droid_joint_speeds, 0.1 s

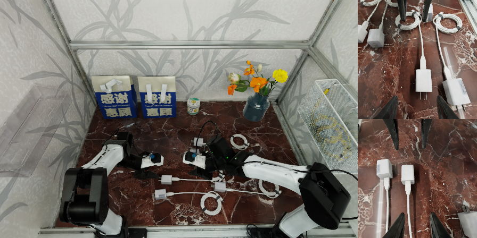R joints 43 91 53 -10 -26 -32, 243 27 105, 13 73 -67, 99 -12 6, 34. L joints 0 89 51 -52 49 92, 244 175 91, -1 -75 -66, -100 4 -3, 52. Camera -111 84 875, 63 -1 -77, 0 -100 1

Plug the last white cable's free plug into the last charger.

[-0.43, -0.33, 0.30, -1.10, 0.07, -0.37, 0.62, 0.01, 0.05, -0.01, 0.01, 0.01, 0.02, 0.45]
